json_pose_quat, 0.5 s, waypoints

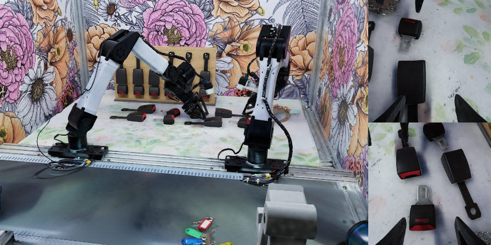R 367 -268 70, 16 65 -74, 98 -20 3, 65. L 316 -98 57, -7 -72 -69, -100 3 6, 65. Camera -1079 -254 595, 91 16 -38, 17 -99 0
{"right": {"position": [0.367, -0.268, 0.070], "rotation": [0.215, -0.719, -0.595, -0.288], "gripper": 0.065}, "left": {"position": [0.316, -0.098, 0.057], "rotation": [0.304, 0.648, -0.651, 0.254], "gripper": 0.065}}

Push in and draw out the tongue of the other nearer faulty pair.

{"right": {"position": [0.356, -0.271, 0.069], "rotation": [0.227, -0.715, -0.601, -0.276], "gripper": 0.066}, "left": {"position": [0.341, -0.107, 0.071], "rotation": [0.286, 0.657, -0.631, 0.296], "gripper": 0.066}}
